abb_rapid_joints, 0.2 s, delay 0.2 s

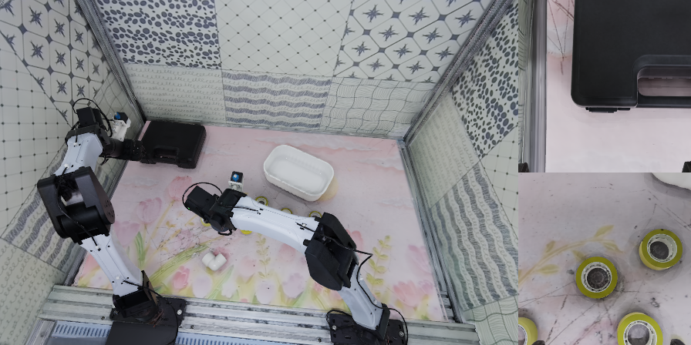R joints 64 126 109 -59 36 68, 289 89 117, 60 -6 -80, -12 -99 -1, 67. L joints 25 112 93 -40 15 24, 465 482 136, 55 -2 -83, -4 -100 0, 93. Camera -106 -6 886, 57 4 -82, 9 -100 1
T_ROB_R: MoveAbsJ [64.1,126.0,109.4,-59.5,35.9,67.5], vmax, fine, tool0;
T_ROB_R: g_MoveTo 67.1;
T_ROB_L: MoveAbsJ [25.0,112.2,93.4,-40.2,15.4,23.8], vmax, fine, tool0;
T_ROB_L: g_MoveTo 93.0;

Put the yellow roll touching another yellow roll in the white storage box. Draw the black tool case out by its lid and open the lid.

T_ROB_R: MoveAbsJ [64.7,130.6,116.1,-64.4,35.5,69.4], vmax, fine, tool0;
T_ROB_R: g_MoveTo 67.0;
T_ROB_L: MoveAbsJ [25.1,112.7,94.6,-40.8,15.9,24.3], vmax, fine, tool0;
